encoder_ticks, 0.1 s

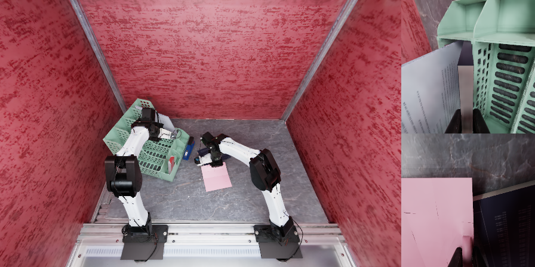R joints 39 127 104 -62 1 -61, 350 -29 40, 7 2 -100, 98 17 7, 8. L joints 1 108 92 -40 10 104, 486 279 161, 55 -16 -82, -78 24 -57, 10. Camera -120 64 894, 64 -1 -77, 0 -100 1
2492,3498,3227,1340,2056,1355,8,2054,3272,3091,1591,2159,3232,10

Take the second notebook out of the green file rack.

2436,3465,3218,1492,2089,1175,0,2054,3272,3091,1591,2159,3232,0
